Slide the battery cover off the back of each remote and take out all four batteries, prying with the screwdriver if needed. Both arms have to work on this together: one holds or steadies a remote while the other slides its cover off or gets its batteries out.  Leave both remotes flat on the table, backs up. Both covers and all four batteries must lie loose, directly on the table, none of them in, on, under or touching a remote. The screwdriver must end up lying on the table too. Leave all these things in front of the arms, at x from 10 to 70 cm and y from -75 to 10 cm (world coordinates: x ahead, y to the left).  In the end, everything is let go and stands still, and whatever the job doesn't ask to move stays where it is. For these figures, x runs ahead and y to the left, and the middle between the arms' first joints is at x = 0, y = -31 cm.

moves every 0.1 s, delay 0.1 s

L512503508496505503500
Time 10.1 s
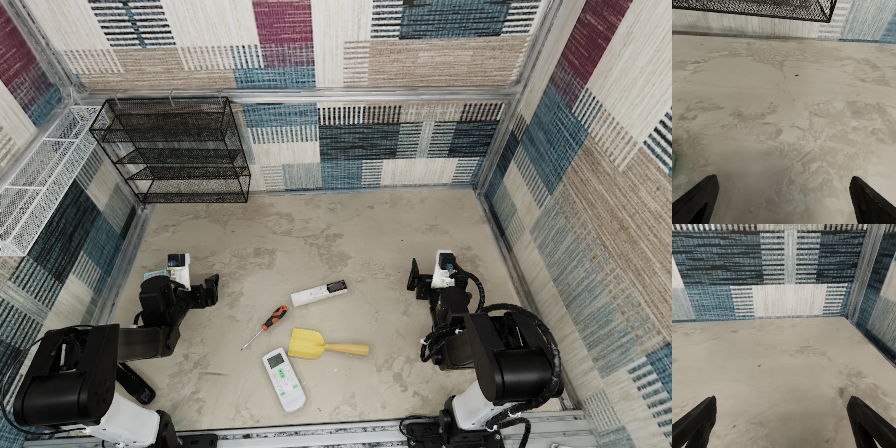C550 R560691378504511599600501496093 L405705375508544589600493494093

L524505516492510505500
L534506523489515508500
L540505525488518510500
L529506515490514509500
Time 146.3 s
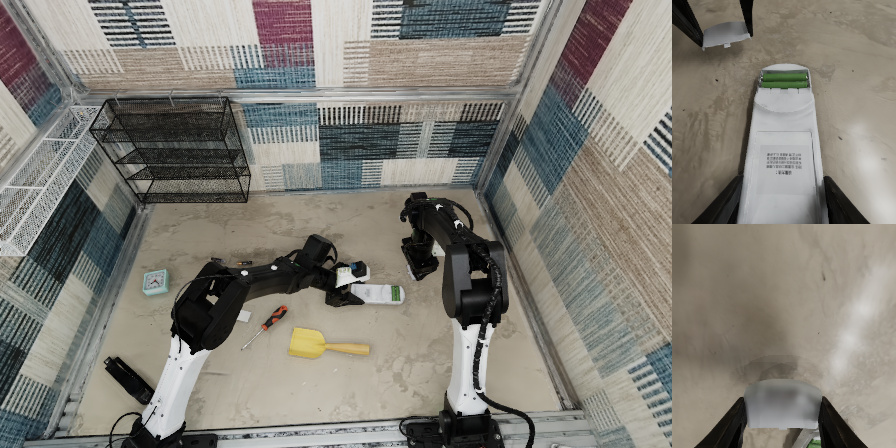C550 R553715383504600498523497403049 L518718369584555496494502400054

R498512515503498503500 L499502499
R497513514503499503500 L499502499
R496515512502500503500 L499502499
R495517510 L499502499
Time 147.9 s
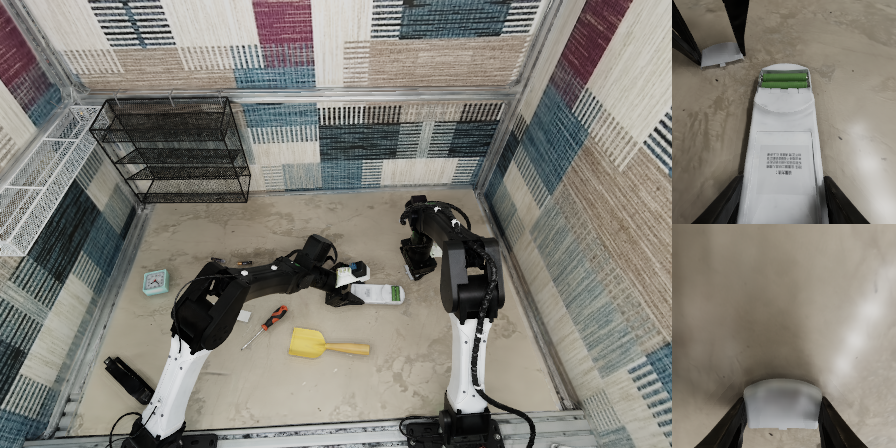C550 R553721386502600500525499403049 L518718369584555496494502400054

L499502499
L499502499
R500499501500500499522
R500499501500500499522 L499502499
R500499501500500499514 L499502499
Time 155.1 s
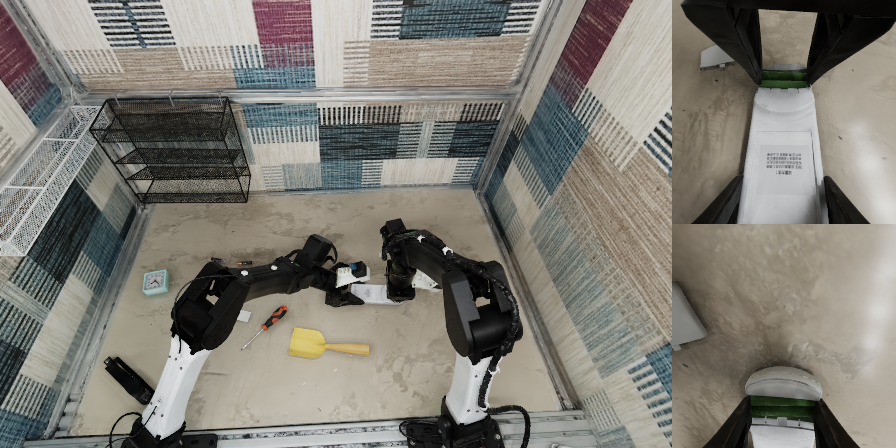C550 R538717367502600509495510401043 L518718369584555496493503400054

R501502496510500498500 L499502499
R501500496508500498500
R501498497506500498500
R501492498503500498500
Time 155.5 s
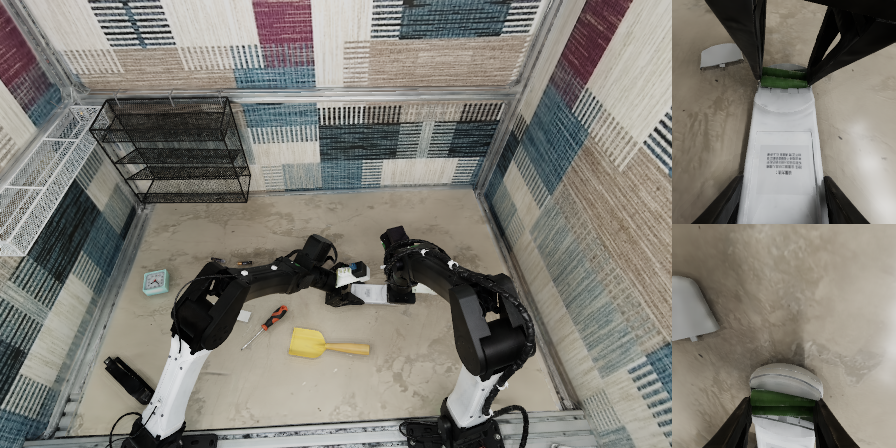C550 R538717367502598522495522403043 L518718369584555496493503400054

R501486498
R501478497 L499502499
R501470499 L499502499
R501471500 L499502500
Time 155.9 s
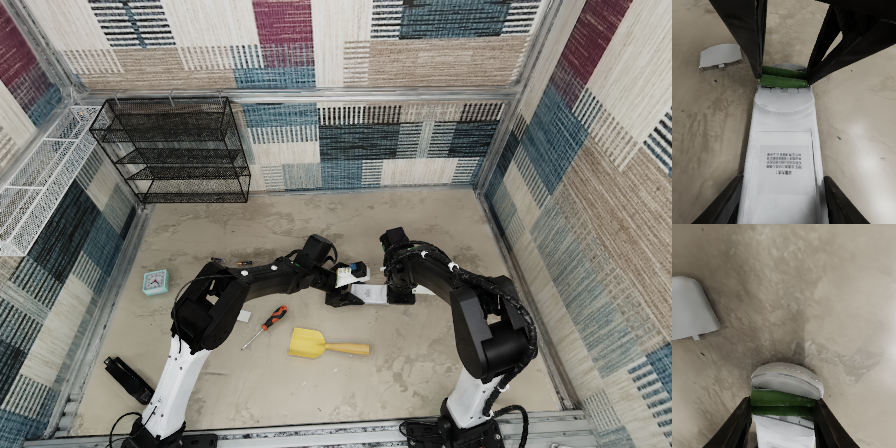C550 R538716367503597522495522403043 L518718369584555496493503400054

R501475501 L499502500
R500481503503500500500 L499502500
R499483506504500500500
R498484507505500501500 L499502500
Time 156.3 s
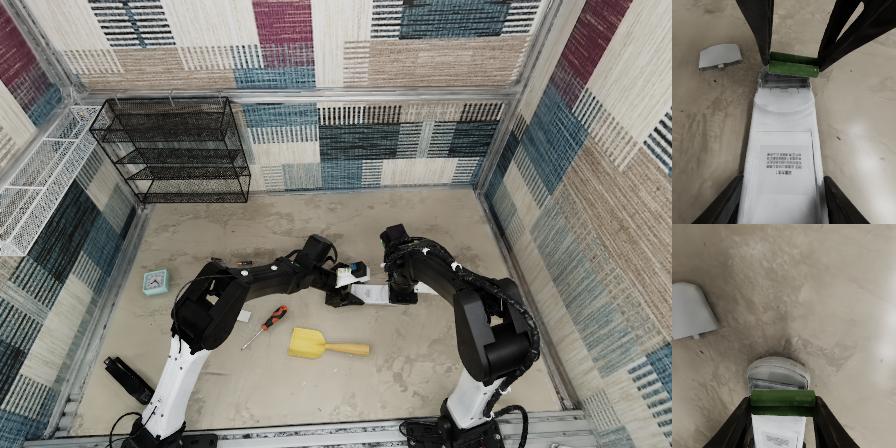C550 R539713364505598519496519402043 L518718369584555496493503400054

R498489506504500501500 L499502500
R498495503 L499502500
R498500502 L499502500
R499501501 L499502500
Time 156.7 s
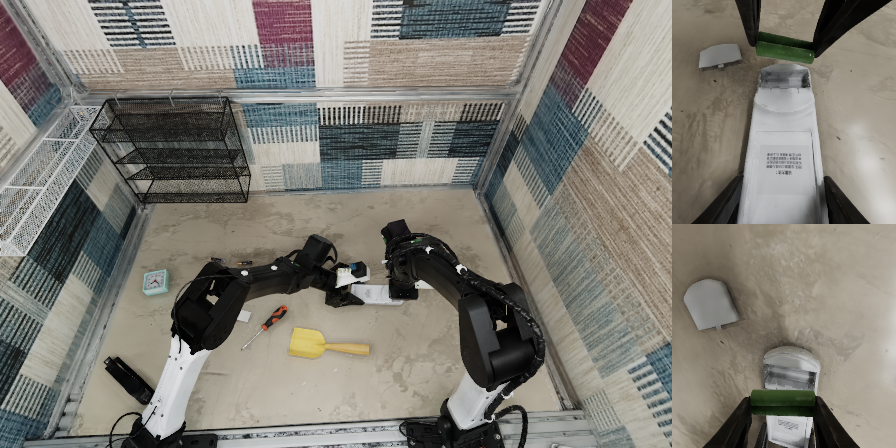C550 R539709366504597523495523403043 L518718369584555496493503400054

R499501501
L499502500
hold
L499502500
L499502500
L499502500
L499502500
L499502500
R507498500498500500500 L499502500
R516494500496500499500
R530495497491500499500 L499502500
R542500492487499499500 L499502500
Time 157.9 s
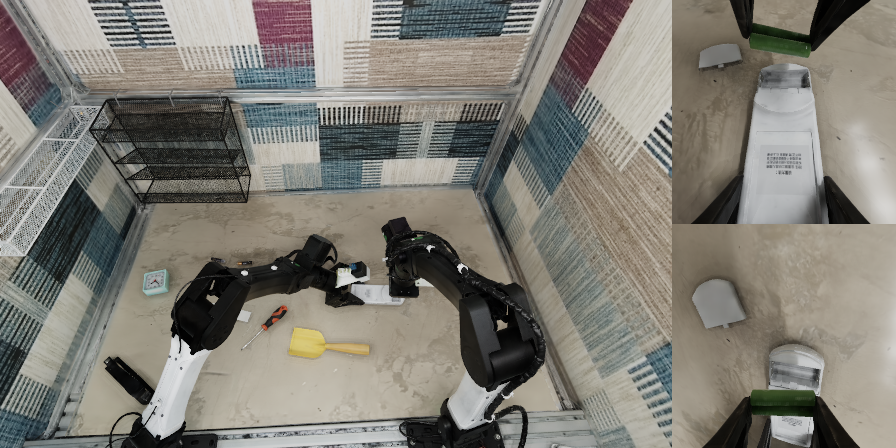C550 R540707367504597523495523403043 L518718369584555496493503400054

R540506487485499500500 L499502500
R536516482483497501500 L499502500
R529521481484496503500 L499502500
R526522482485496504500
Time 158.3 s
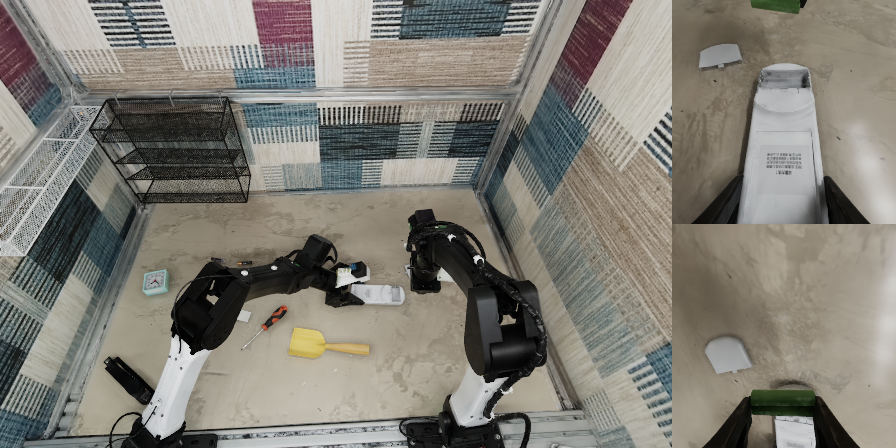C550 R554707367507599513493514401043 L518718369584555496493503400054

R521519485488497504500 L499502500
R513519487491497504500 L499502500
R506519489493497504500 L499502500
R503520489494498504500 L499502500
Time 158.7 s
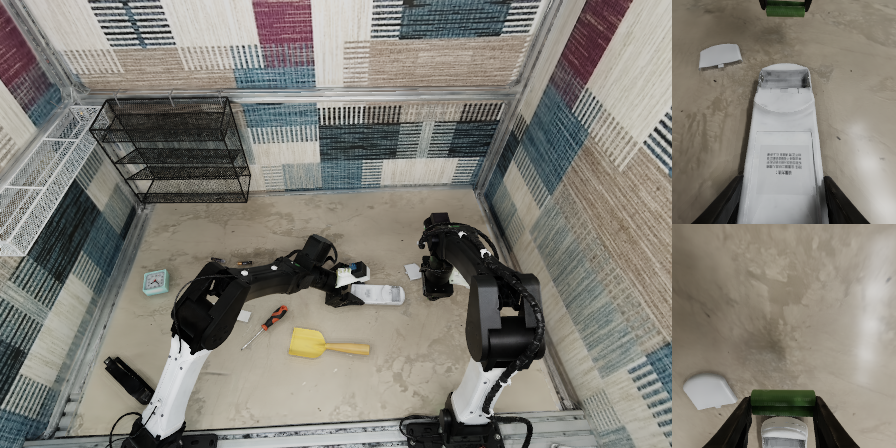C550 R561711365506600505494505400043 L518718369584555496493503400054

R503521489494498503500 L499502500
R503520488494499503500
R503517490495499503500 L499502500
R502517490495500503500 L499502500
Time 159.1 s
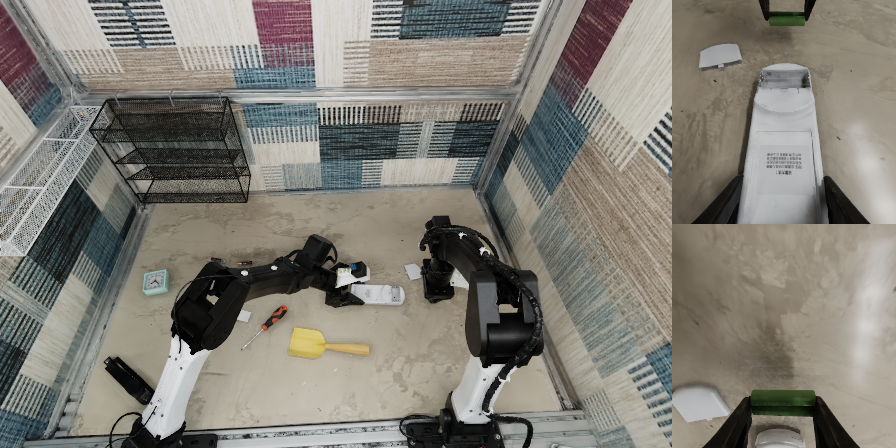C550 R562714365505600503496504400043 L518718369584555496493503400054

R501518490496500503500 L499502500
R500520490495500503500 L499502500
R500517489495500503500 L499502501
R500513491496500503500
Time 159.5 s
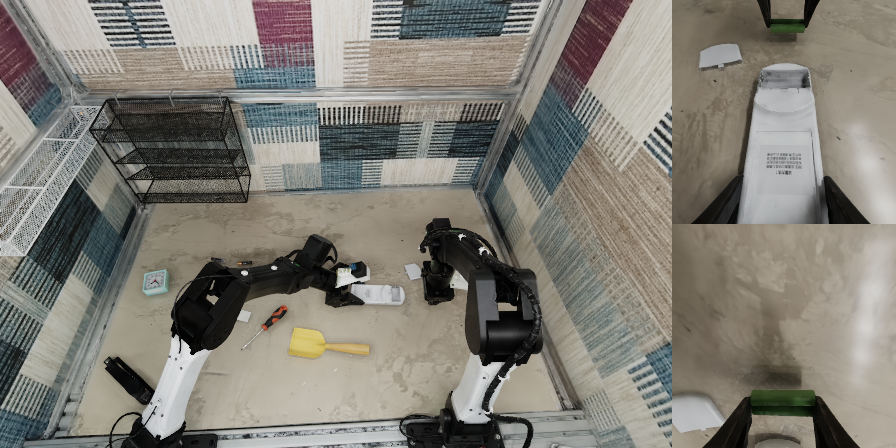C550 R562717364505600503496503400043 L518718369584555496493503400054

R500511490496500502500
R500510489496500502500
R500510489496500502500
R500510488495500502500 L499502500
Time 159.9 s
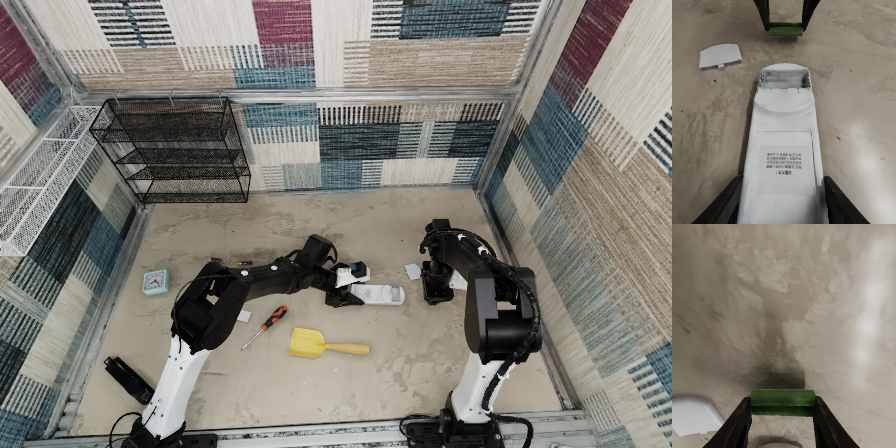C550 R562718365504600503496503400043 L518718369584555496493503400054

R500507491496500502500 L499502500
R501505494497500502500
R500503496 L499502500
R500502497
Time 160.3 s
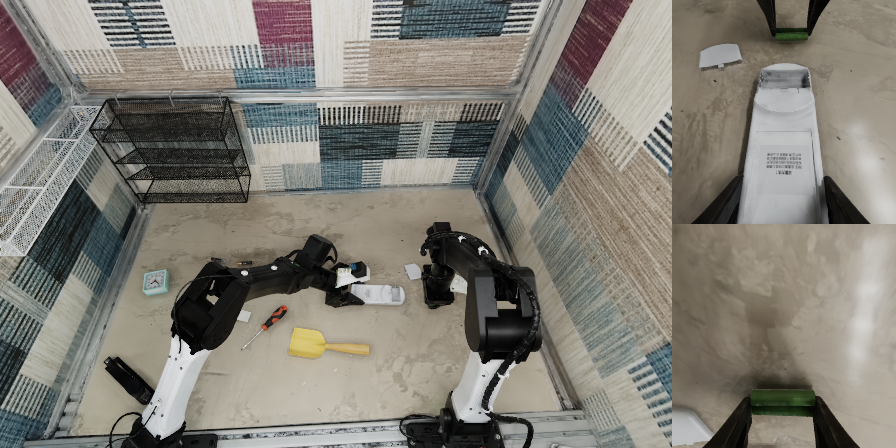C550 R562719363503600501496501400043 L518718369584555496493503400054

R500501498
L499502500
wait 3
L499502500
L499502501
R500501499500500500514 L499502500
R499501499500500500514 L499502500
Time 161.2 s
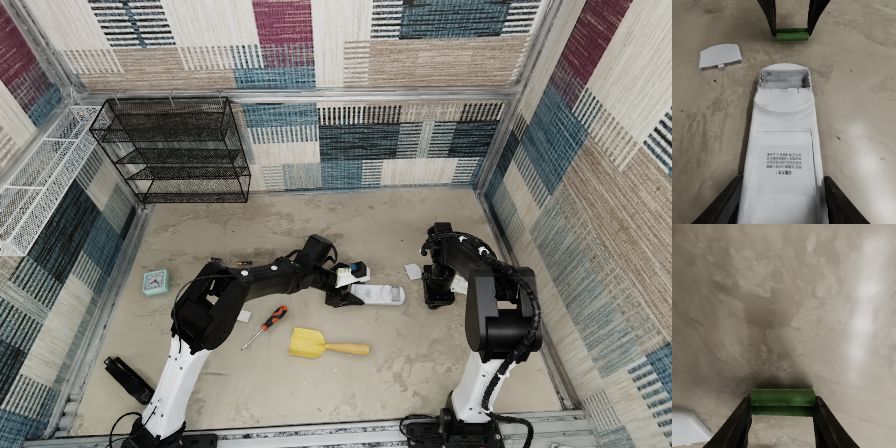C550 R562720363502600500496501400044 L518718369584555496493503400054

R500500500500500500510
R500497503 L499502500
R500497503 L499502500
R500497503
R500490503 L499500500
R500482503 L499499500
R500470499 L499499500499500500531
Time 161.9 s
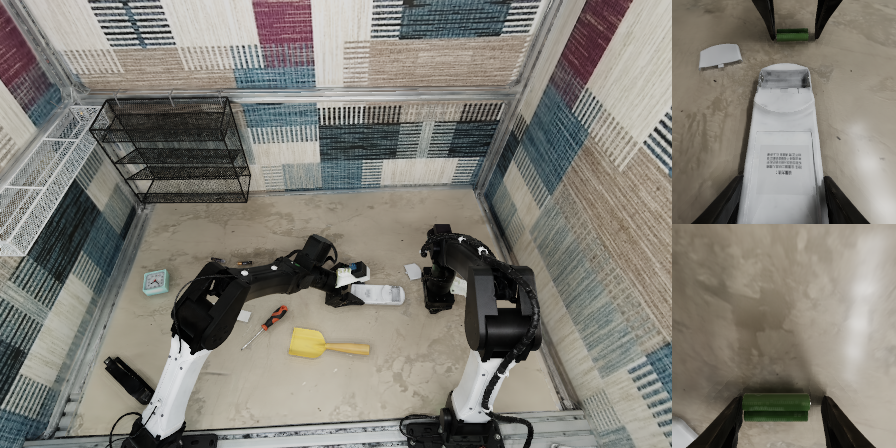C550 R562720362502600499496499400056 L518718369584555496493502400054

R500458495 L499499500499500500531
R499454481 L497487501500500500526
R499454470 L496473503
R499463468 L494459504
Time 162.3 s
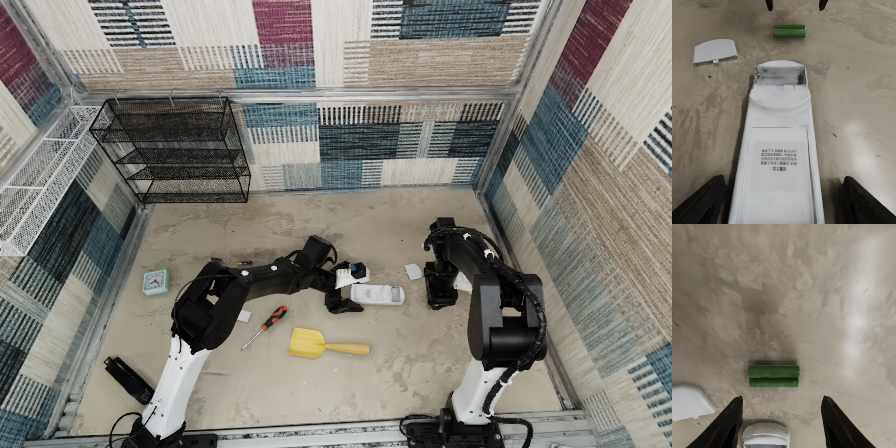C550 R562711360502600500496500400056 L517719368583555494493501400083

R499475469 L491445504
R499488478 L495445504502499498500
R499495486 L494437502505500494500
R499497492 L494431503508500491500
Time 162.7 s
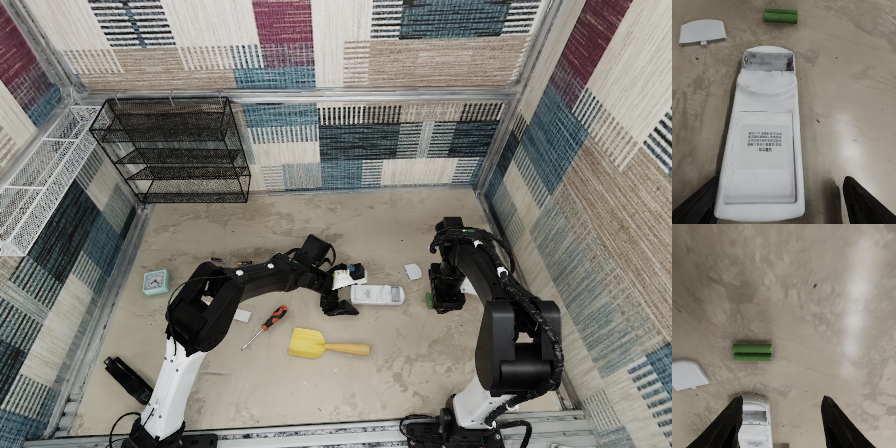C550 R562703353502600501496501400056 L513718365578562491494493400083

R499497494 L494427502510501489500
R500497495 L502428508512502487500
R500496496 L511429515515502484500
R500496498 L516431520517503483500
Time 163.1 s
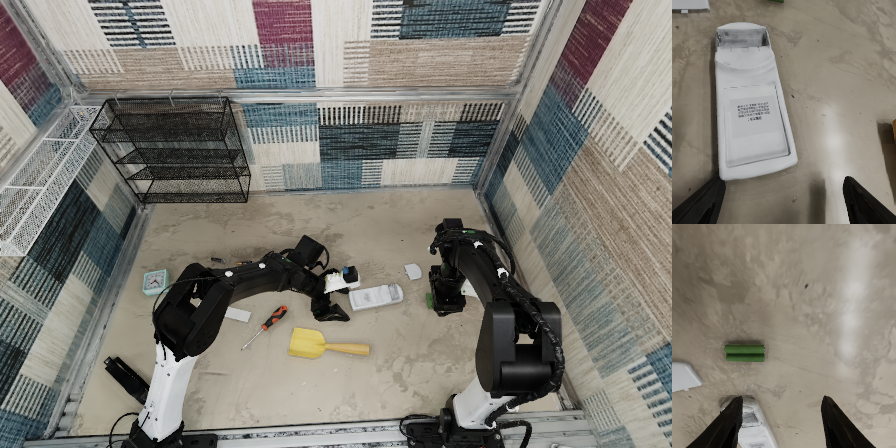C550 R562703352502600500496500400056 L507717360574566487496485401083

L517431521517503482500
L518430522518503482500
L519430523518503481500
L519432522518503482500
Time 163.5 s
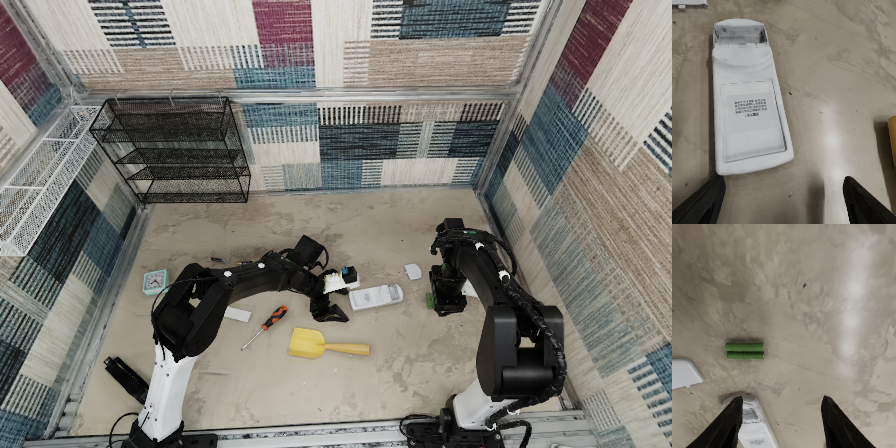C550 R562702351502600500496500400056 L506716359574566487497485401083

L515435517516503483500
L510446510513503486500
L503464502509502491500
L499480499506501495500
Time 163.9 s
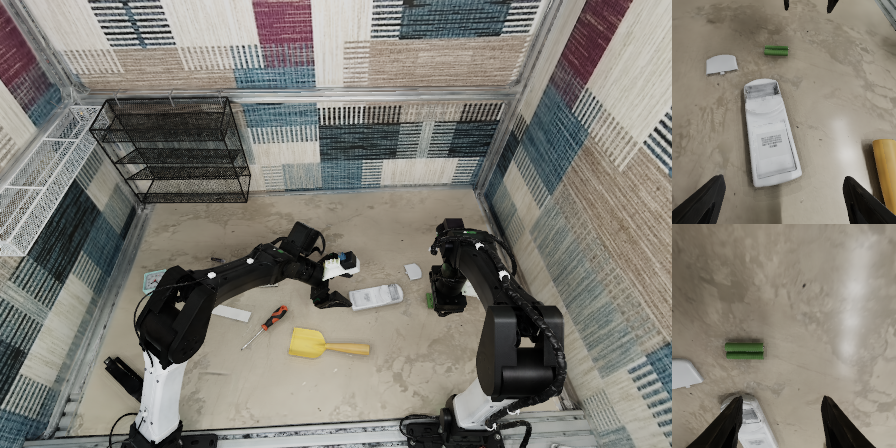C550 R562702351502600500496500400056 L509702363580559493495495400083

L497489497504501497500
L496493496502501497500
L496493496502501497500
L495493495502501498500
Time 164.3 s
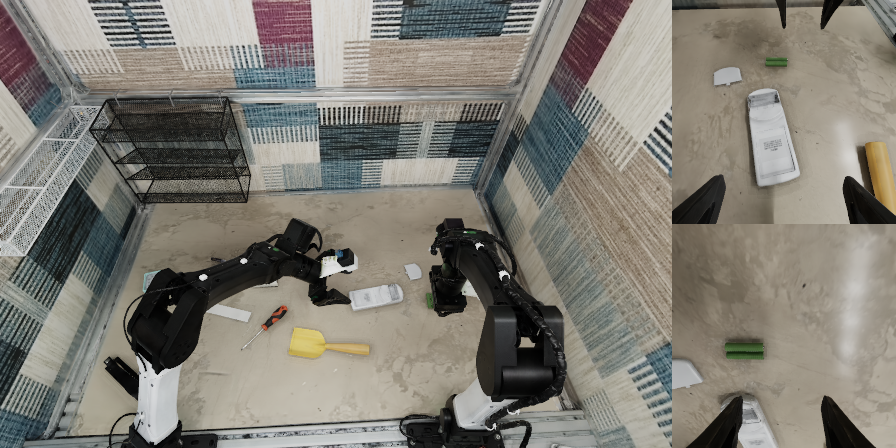C550 R562702351502600500496500400056 L508696362582557494494499400083

L496493494
L498495495
L499497497
L499500497
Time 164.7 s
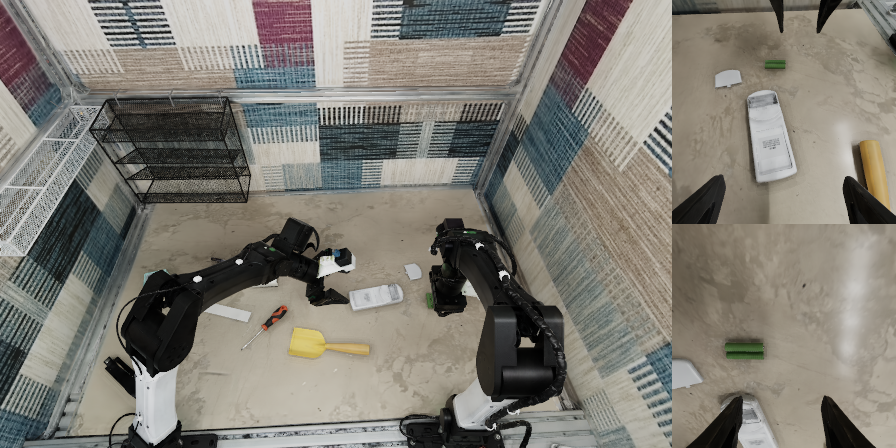C550 R562702351502600500496500400056 L507694362582557495494500400083

L499501498
L499501498
L500501498
hold
L501497500
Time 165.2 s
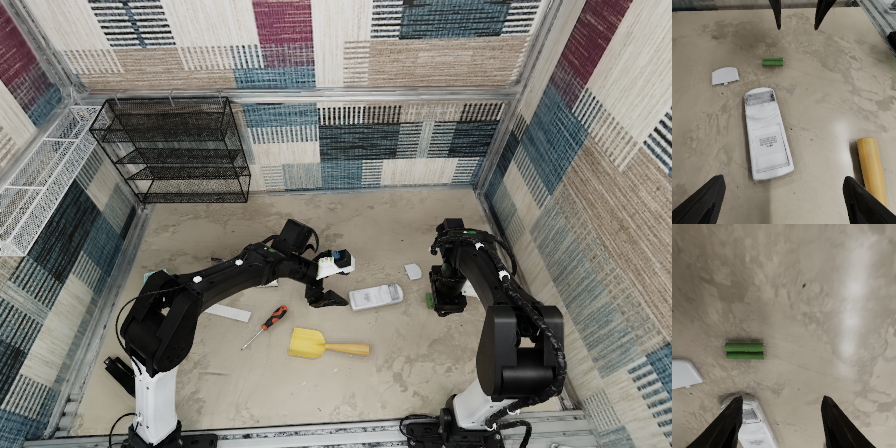C550 R562702351502600500496500400056 L506695361582557494493499400083

L502496501
L502496502
L501498502
hold
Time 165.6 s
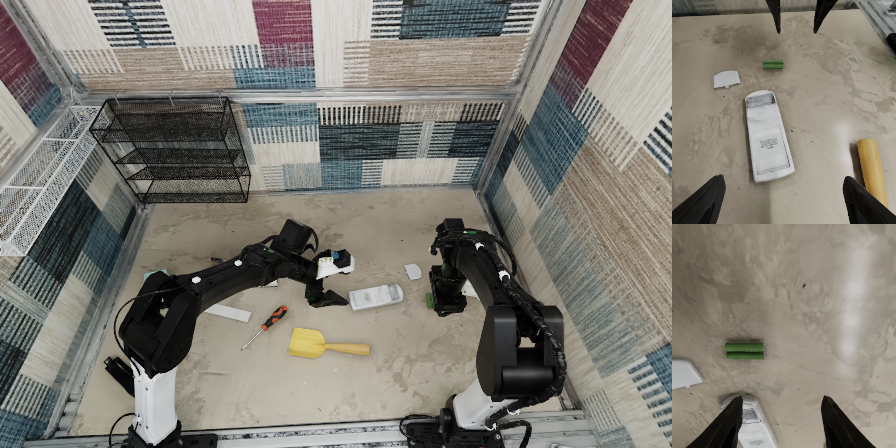C550 R562702351502600500496500400056 L507694361583556494493500400083

hold
hold
hold
hold
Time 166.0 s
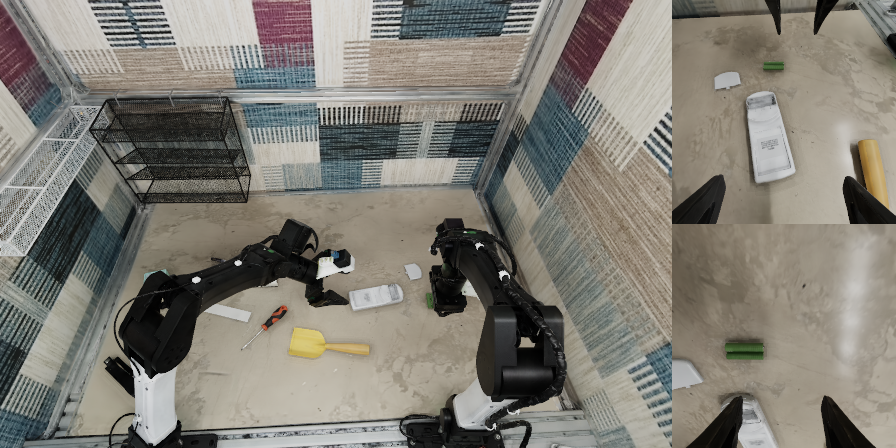C550 R562702351502600500496500400056 L507694361583556495493501400083

hold
hold
hold
hold
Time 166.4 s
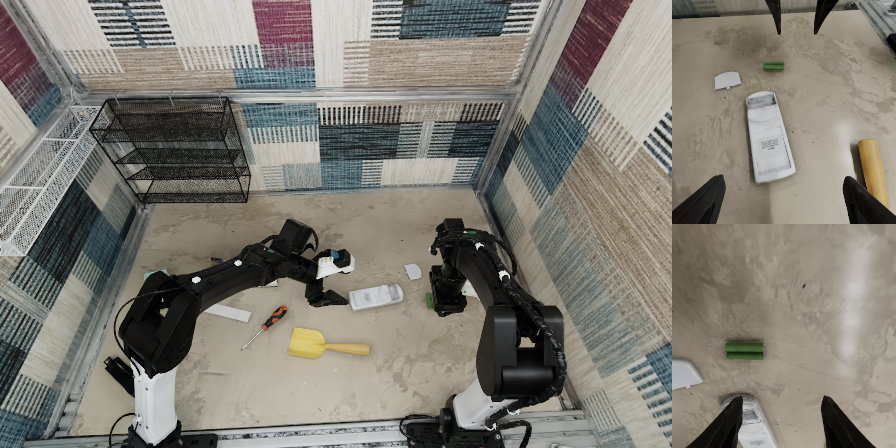C550 R562702351502600500496500400056 L507694361583556495493501400083

hold
hold
hold
hold
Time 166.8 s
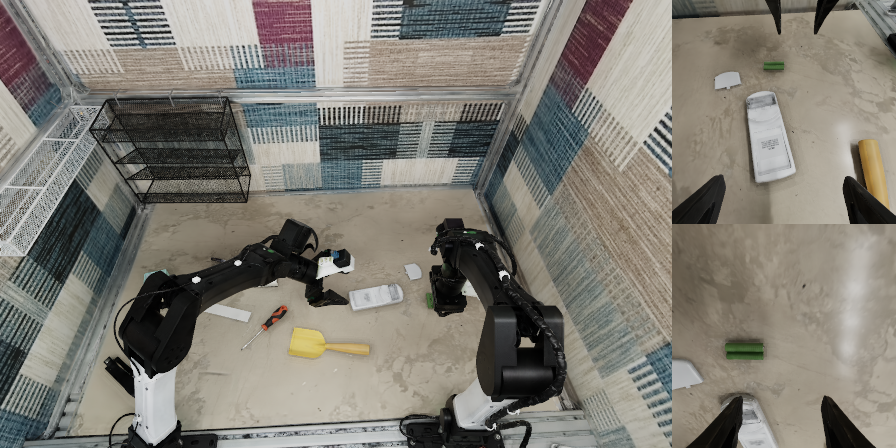C550 R562702351502600500496500400056 L507694361583556495493501400083

done
